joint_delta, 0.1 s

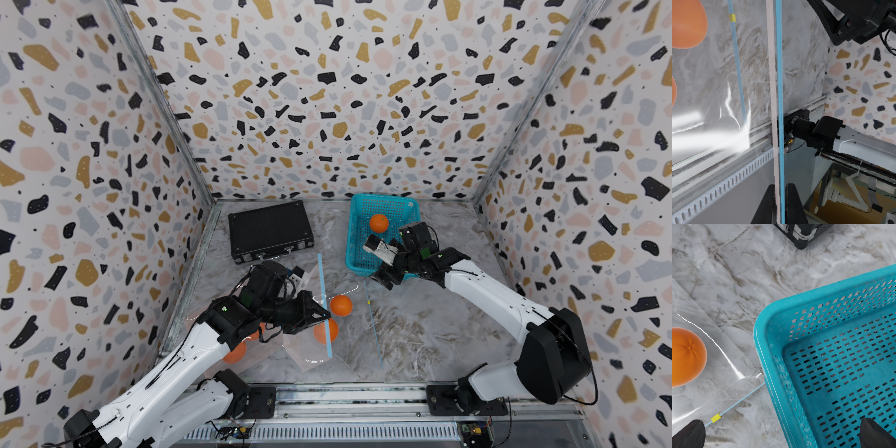R joints 27 85 63 -30 -15 -31, 327 -85 167, 41 51 -76, 86 -48 15, 87. L joints -36 54 47 -38 38 -60, 150 71 226, 11 -83 -55, 7 -55 84, 3. Camera -105 64 882, 64 -3 -77, -1 -100 2

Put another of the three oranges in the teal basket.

R551433430510513493505 L500500500500500500497
